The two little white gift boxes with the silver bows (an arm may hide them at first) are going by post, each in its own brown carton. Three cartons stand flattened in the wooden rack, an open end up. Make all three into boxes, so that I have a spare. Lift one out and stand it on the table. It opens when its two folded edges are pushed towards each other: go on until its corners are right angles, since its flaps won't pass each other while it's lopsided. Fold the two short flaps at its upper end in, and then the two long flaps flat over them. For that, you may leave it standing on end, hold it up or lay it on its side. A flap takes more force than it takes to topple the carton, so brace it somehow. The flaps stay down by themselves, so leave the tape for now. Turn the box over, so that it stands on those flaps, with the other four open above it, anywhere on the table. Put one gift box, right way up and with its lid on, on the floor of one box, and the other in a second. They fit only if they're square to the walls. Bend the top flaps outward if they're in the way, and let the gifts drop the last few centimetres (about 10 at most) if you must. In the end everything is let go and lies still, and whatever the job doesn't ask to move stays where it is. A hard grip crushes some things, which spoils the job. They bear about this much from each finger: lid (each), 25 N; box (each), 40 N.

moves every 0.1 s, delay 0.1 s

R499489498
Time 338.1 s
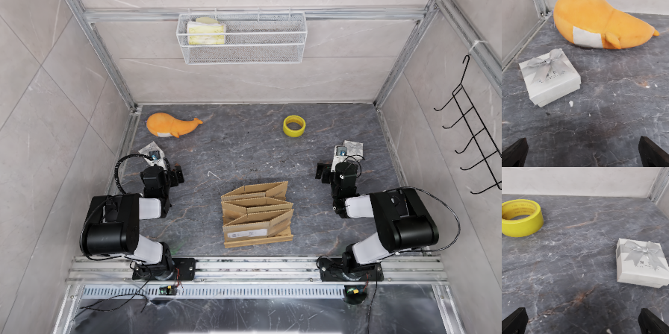C559 R577713384511541591599494491095 L415719381480547586598502521095

R499477495
R498453491
R497435489
R495426486
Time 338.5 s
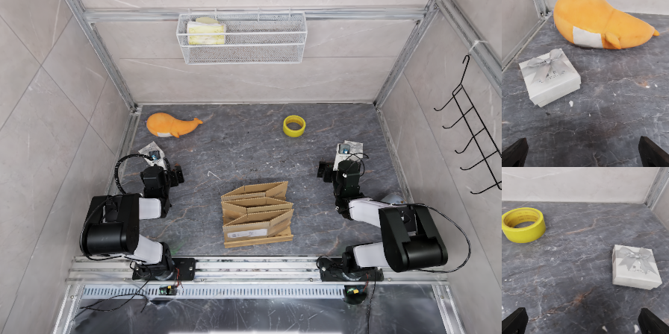C559 R577700382510537592599495491095 L415719381480547586598502521095

R496430481495501499500
R494440476489499498500
R491447473487497497500
R474468472483487493479
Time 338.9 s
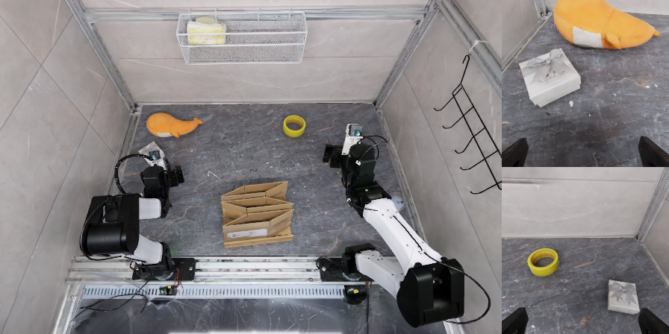C559 R574673379508532594600496493095 L415719381480547586598502521095

R458488471481477490479
R446508470479469487470
R442516469480464486481
R441515465483461487473
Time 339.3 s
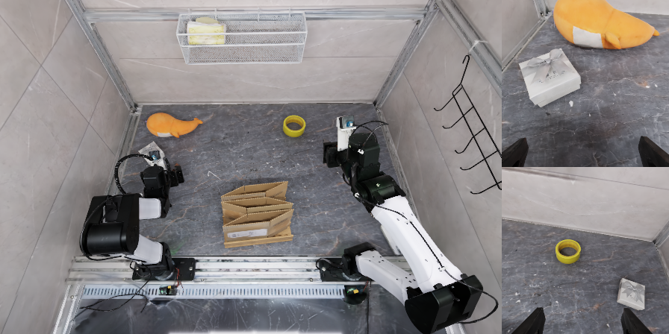C559 R559665371488547587597488520057 L415719381480547586598502521095

R442510462486460488482
R444505457488459489478
R445501453489458491487
R450499448490457492486
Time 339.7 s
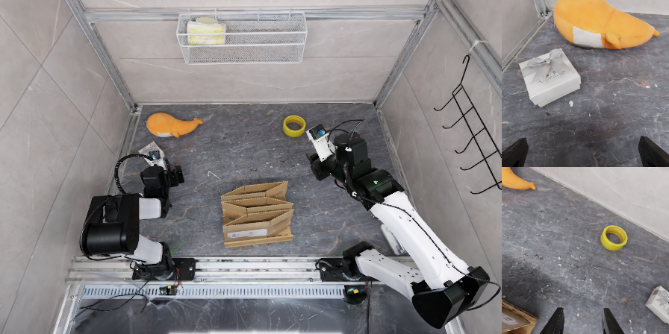C559 R541667360462560570579483558027 L415719381480547586598502521095

R453499443491457493492
R458497438491456494495
R461496434491456495500
R467493430491456496500
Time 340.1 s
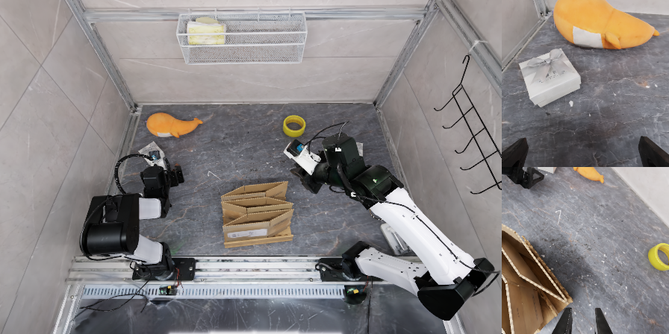C559 R527666344441568544547485587020 L415719381480547586598502521095

R471491426491456498500
R474497426491457499500
R476504427491459500500
R476524445493470500500
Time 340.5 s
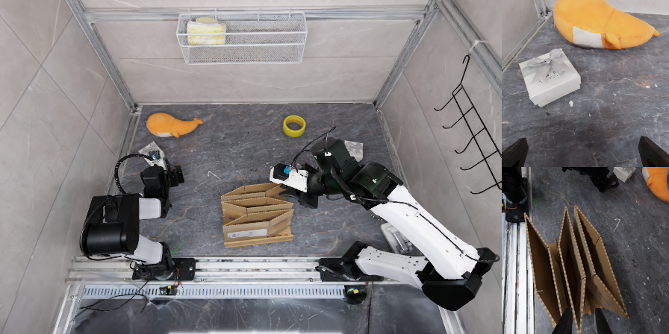C559 R518664327431571516511489599020 L415719381480547586598502521095

R475538464495481500500
R479542482496491500500
R481530493499496502500
R485510500500499504500
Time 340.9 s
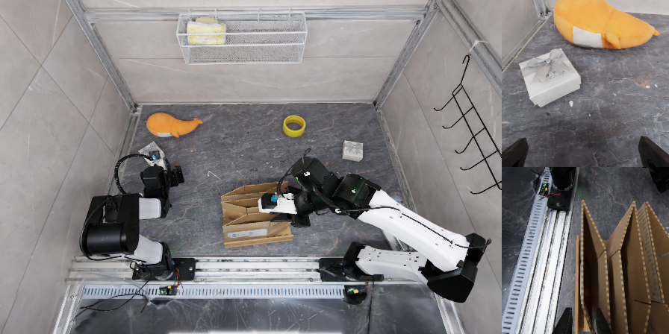C559 R512678315433574496489496599020 L415719381480547586598502521095

R489500502501500504500
R493497502500500503500
R496499500
R498501498
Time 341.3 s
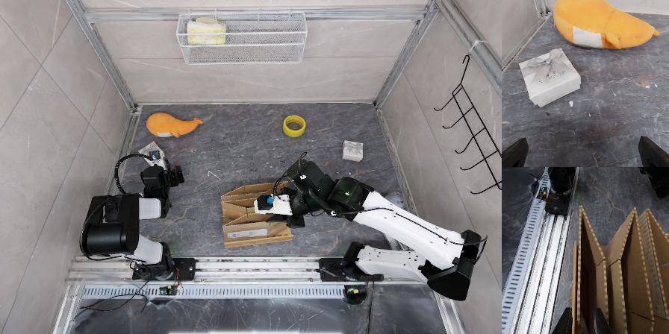C559 R510678316431572497489494599020 L415719381480547586598502521095

R498501498
R499501498
R499501497
R500501497
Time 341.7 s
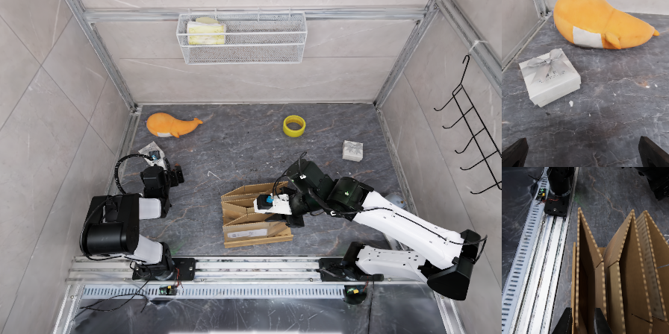C559 R509678316430572497490494599020 L415719381480547586598502521095

R500501497
R500501498
hold
hold
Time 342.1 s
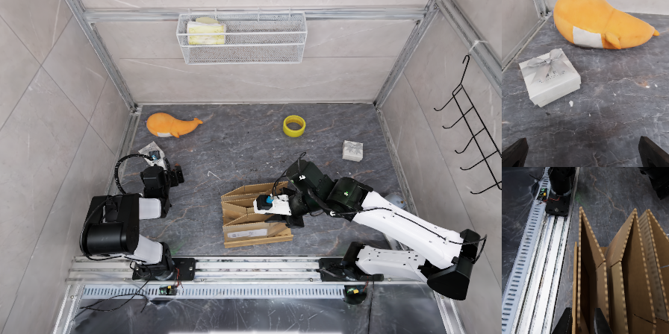C559 R509678315430572496489495599020 L415719381480547586598502521095

hold
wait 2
R496505499 L500500500500500500495
R491510497 L500500500500500500495
R484517497 L500500500500500500492
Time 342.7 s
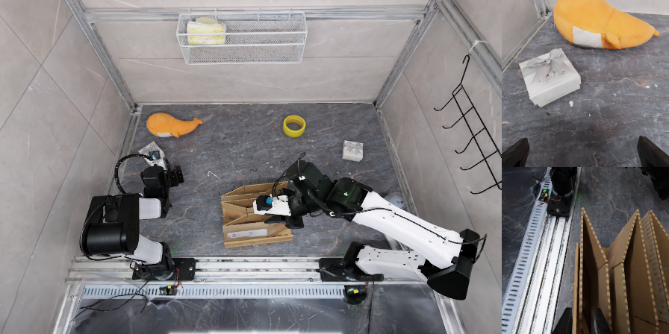C559 R508679314430572494488496599020 L415719381480547586598502521091

R479521499 L500500500500500500492
R477521504502503501500 L500500500500500500492
R476519507503504501500 L500500500500500500492
R479513509504504502500 L500500500500500500492
